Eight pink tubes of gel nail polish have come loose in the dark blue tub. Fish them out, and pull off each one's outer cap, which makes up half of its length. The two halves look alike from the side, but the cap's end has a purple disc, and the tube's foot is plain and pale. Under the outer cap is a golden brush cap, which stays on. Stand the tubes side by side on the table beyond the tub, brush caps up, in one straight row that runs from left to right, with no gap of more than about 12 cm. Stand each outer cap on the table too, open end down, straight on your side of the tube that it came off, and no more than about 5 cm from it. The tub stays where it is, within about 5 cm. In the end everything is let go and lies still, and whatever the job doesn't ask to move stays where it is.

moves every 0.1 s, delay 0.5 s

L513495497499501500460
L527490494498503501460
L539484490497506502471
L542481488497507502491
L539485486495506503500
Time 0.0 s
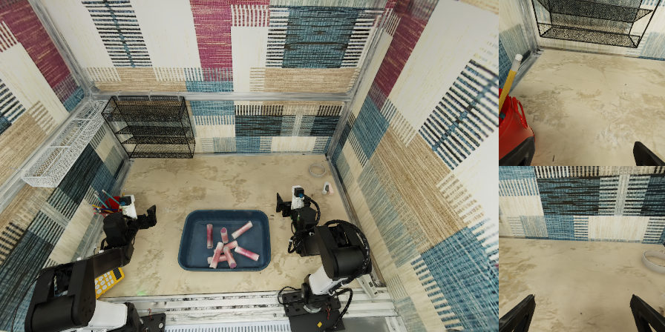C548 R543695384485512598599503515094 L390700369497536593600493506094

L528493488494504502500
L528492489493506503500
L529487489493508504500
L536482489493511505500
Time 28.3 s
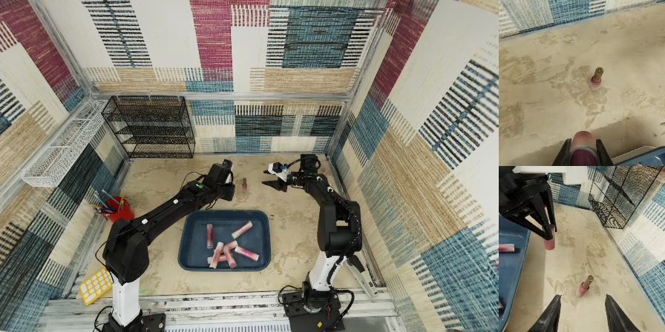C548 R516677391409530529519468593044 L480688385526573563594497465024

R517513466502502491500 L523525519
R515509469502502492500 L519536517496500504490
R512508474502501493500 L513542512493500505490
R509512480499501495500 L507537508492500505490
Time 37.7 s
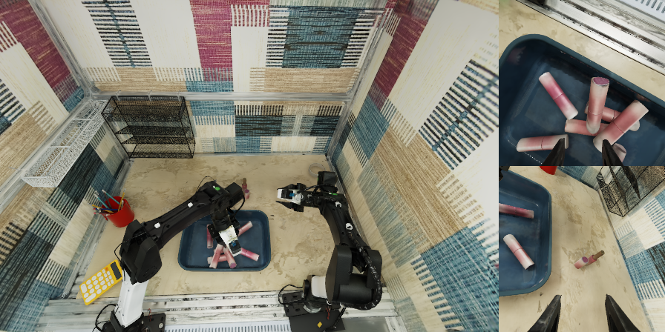C548 R528677369419543540515449585044 L483698329520594471411504455036

L493503486495502504500
L493503486494502505500
L493503487495502504500
L494503489495501504500
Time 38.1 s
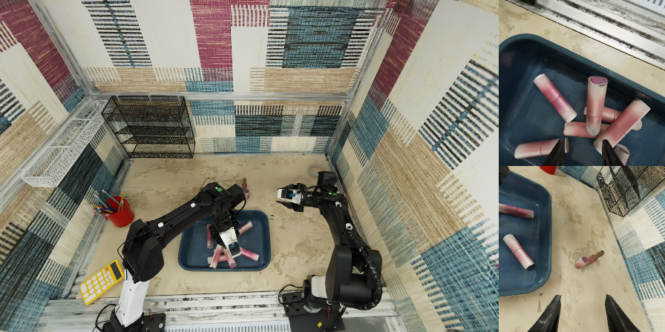C548 R528677369419543540515449585044 L483699329518594470409504458036

L495503493497500503500
L497501497
hold
hold
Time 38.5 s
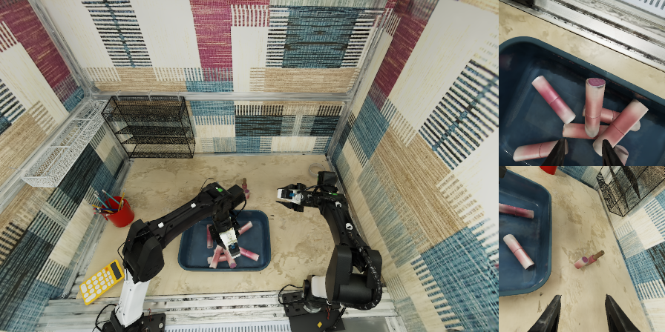C548 R528677369419543540515449585044 L482699327516594468409502460036

hold
hold
L502510501
L502519501
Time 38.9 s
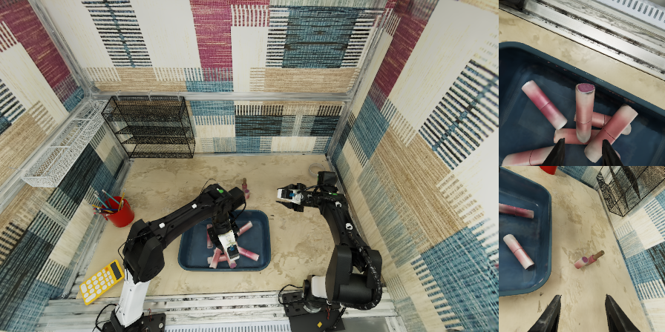C548 R528677369419543540515449585044 L481700325514593466408499460036

L503528502
L506530504501501498500
L508525507502501497500
L508520507503500496500
L507516507503500496500
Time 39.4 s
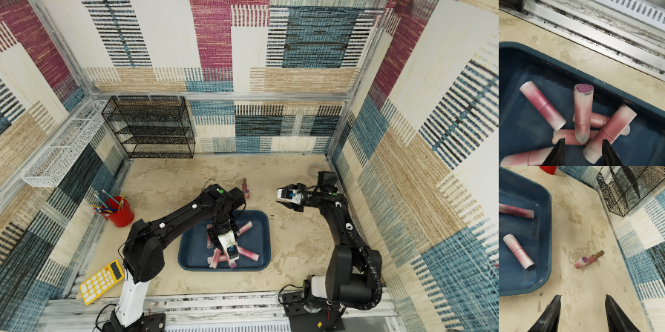C548 R528677369419543540515449585044 L480702325512593465408497460036

L506513506503500496500
L507510506503500496500
L506508506503500497500
L506508505502500497500
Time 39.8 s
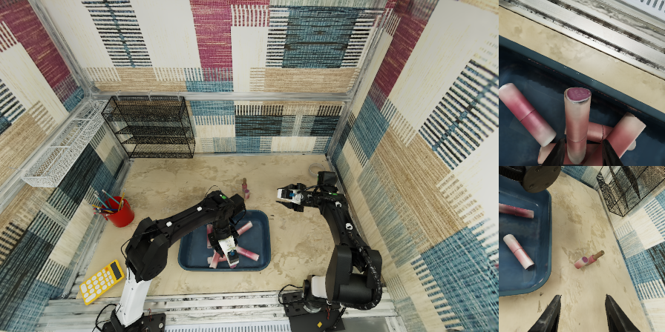C548 R528677369419543540515449585044 L480711324511592463408495460036

L505509504502500498500
L504511504
L504510503
L504506504
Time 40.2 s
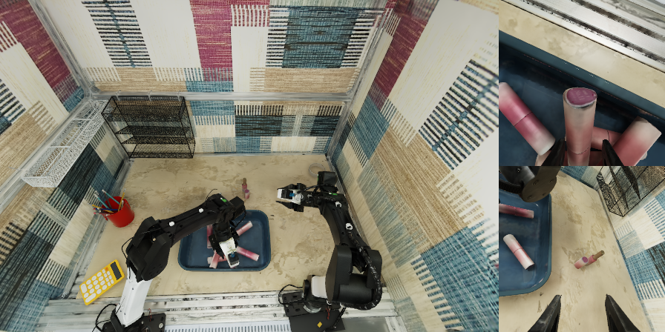C548 R528677369419543540515449585044 L480714324512593464408496460036

L504503504
L504501504
L504501503
L504501503
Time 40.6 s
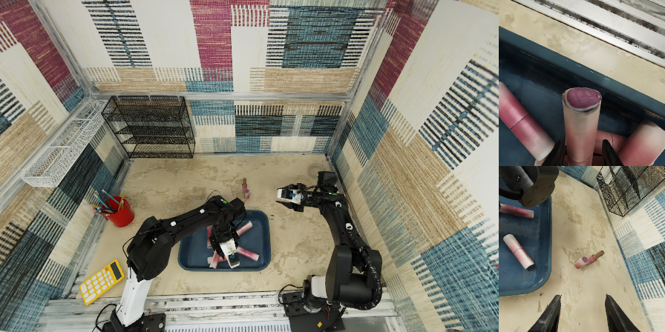C548 R528677369419543540515449585044 L481717325512593464408496460036

L503501503
L502501502
hold
hold
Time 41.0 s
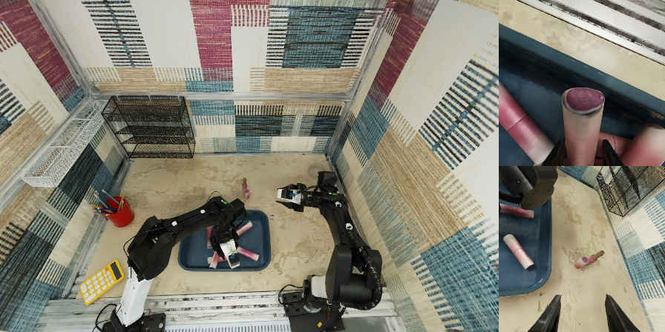C548 R528677369419543540515449585044 L481717325512593465408497460036

hold
hold
L500500499500500500464
L500500499500500500464
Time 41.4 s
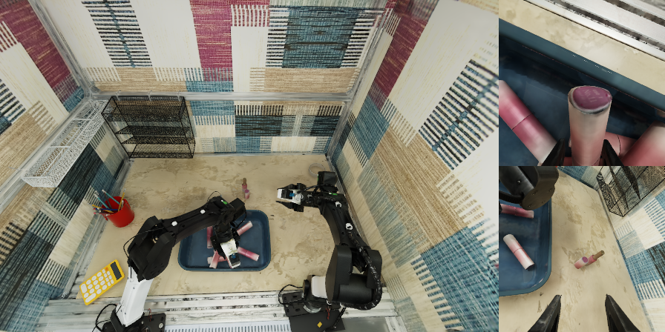C548 R528677369419543540515449585044 L482718326513593466408499460036

L500500499500500500478
L500499500500500500478
L500499500500500500478
L500486500503498500490
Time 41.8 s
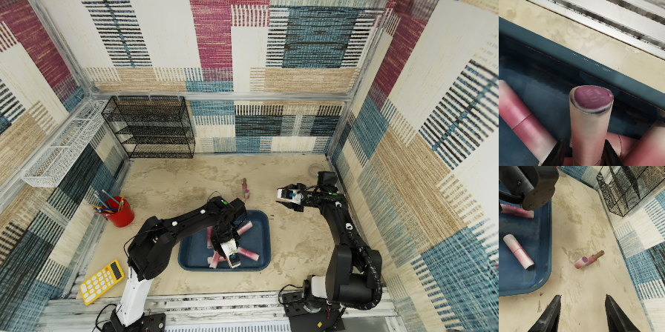C548 R528677369419543540515449585044 L482718326514593466408499460024

L500473500506496499490
L499459500511493499490
L498445500516490498490
L498444500515490497490
L496449500517487496490
L492459500518484497490
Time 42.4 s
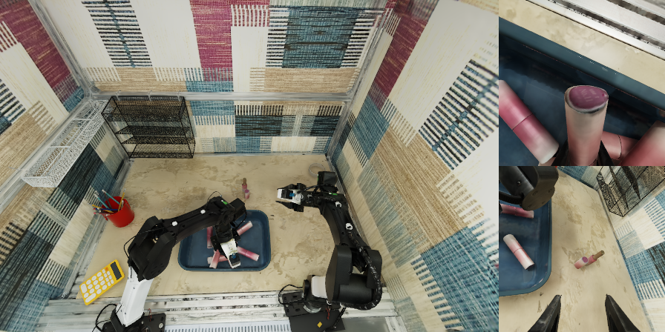C548 R528677369419543540515449585044 L482718325513593466409498459024

L489466500519481498490
L493464503522479496490
L495465506523478493490
L495467508524477492490
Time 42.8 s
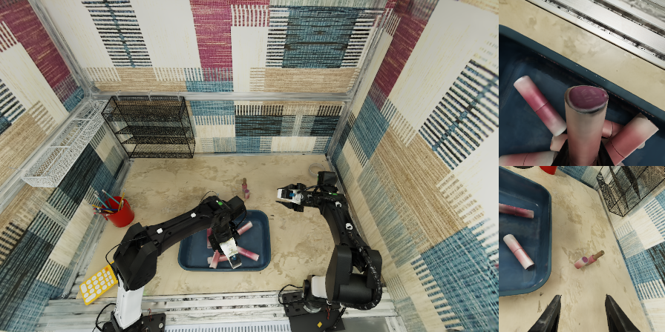C548 R528677369419543540515449585044 L482704325517597481412506453024

L495469509523476491490
L496469510523475490490
L496469510523475489490
L496469510523475488490
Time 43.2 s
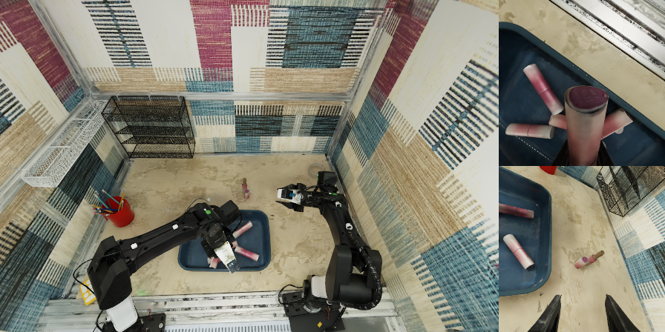C548 R528677369419543540515449585044 L478698321518598499420514442024

L495469510523475486490
L495469510524474485490
R491496489502495502500 L495468510524474483490
R482493478503491504500 L496466511524474482490
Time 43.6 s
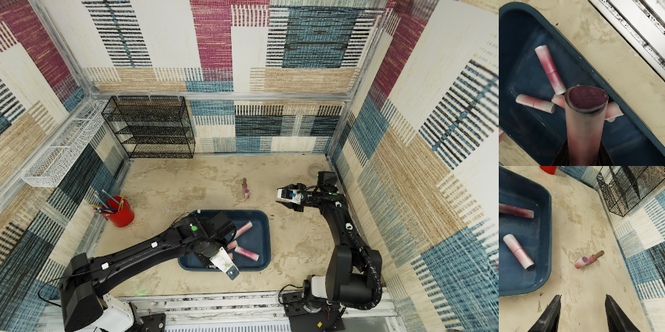C548 R528677369419543540515449585044 L474693319519596519432527431024

R474489467505487505500 L496467512522476482490
R468488458506484506500 L497468513520478482490
R466490455505482507500 L497469512519480483490
R476496467503487506500 L499472512515485485490
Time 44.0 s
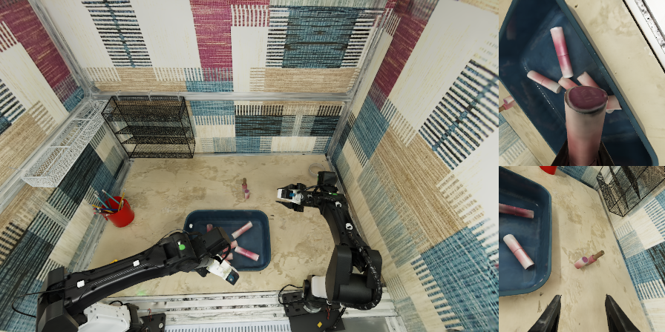C548 R528677369419543540515449585044 L471690316519590539448543426024

R477497467502487506500 L499472511515486485490
R475496465503486506500 L498471510516485484490
R470492459505484506500 L497470507517485483490
R478493469505488505500 L499472508515487484490
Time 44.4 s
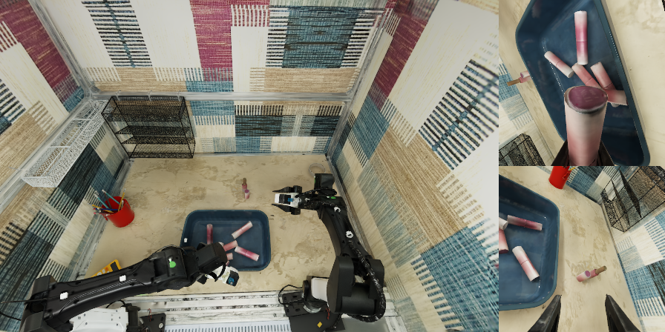C548 R520672361413537533507443582044 L468687316518581555464558427024

R479493470504489506500 L498471509515486484490
R477494469503488506500 L497471509516486483490
R471493462503485507500 L496470507517485482490
R480494472503489505500 L497472507515488484490
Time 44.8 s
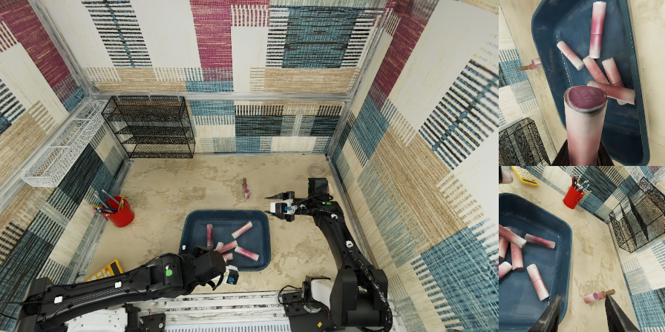C548 R512670351407531521499441581044 L467685315517575564474566430024

R480494473503489505500 L497470508516487483490
R478494471504489506500 L496470507517486482490
R473494463504486506500 L494470506518486481490
R472492461505485507500 L493469505519485480490
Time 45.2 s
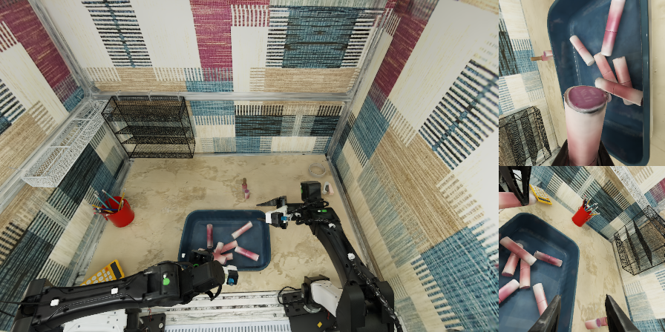C548 R505667342404526511491436577044 L466683315516567572484574434024

R473490464506485507500 L492468506520484480490
R475493467505487507500 L493467505519485480490
R478496472505488506500 L492468505519486480490
R482498476505491506500 L492471505518487482490
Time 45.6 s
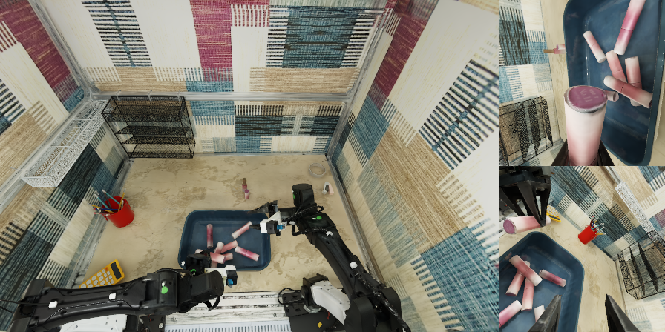C548 R497665333402520499485432572044 L465681314515559580494581441024

R485499482505493505500 L492473505517488483490
R488502486504495504500 L493474505516489484490
R490503489503496503500 L494476505514490486490
R493506494502498502500 L495479505511492488490
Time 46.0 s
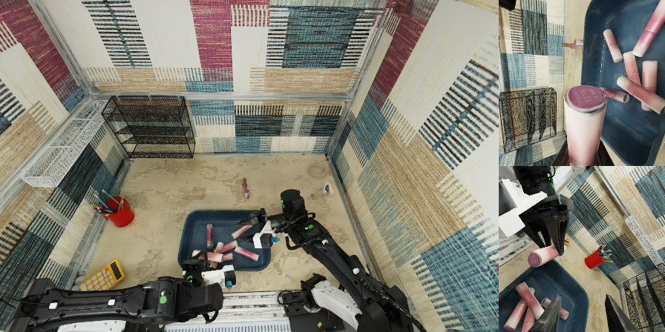C548 R488661321403514481477428565044 L464677313513547588507588452024

R494508495501499501500 L495480504511492489490
R494508495501499501500 L494480503512492490490
R494508493501498501500 L494480502513492490490
R493508493501498501500 L494480502514492489490
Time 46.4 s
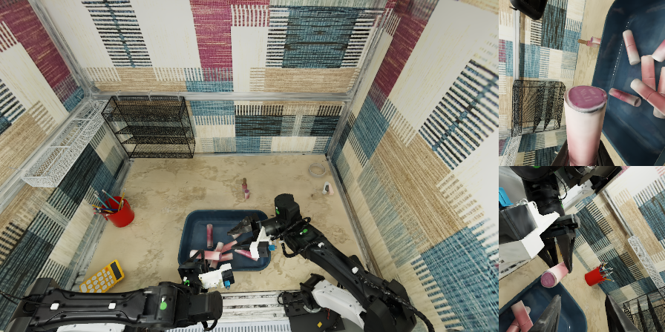C548 R484659316404510473475423559044 L462675313510537592518591462024

R494509492501498501500 L493478502514492489490
R495509494 L494479502513493490490
R497508497 L495480503511494491490
R497507499 L496480503509496492490
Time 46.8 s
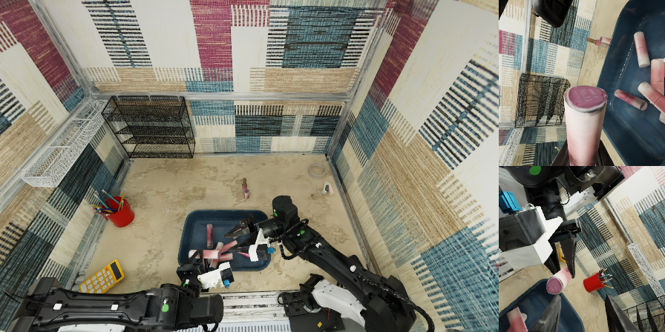C548 R483659314405508470475421556044 L462674313508531595523592468024

R498508500 L497480503508497492490
R498508500 L498481503507497493490
R498509500 L498481503507497493490
R498507500 L498483502506498493490
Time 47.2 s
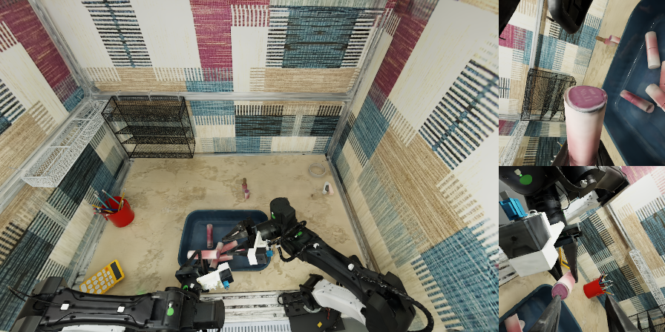C548 R482659312406507467474420554044 L461673313505525597527593474024

R499504500 L499485502505498494490
R499501501 L500489501503499495490
L501493501501499497490
L501497500
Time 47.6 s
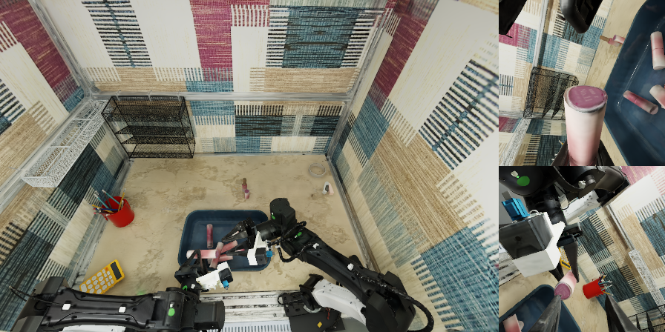C548 R481660312406507467475420555044 L460672313504522597529593477024

hold
hold
L500503500
L500503500
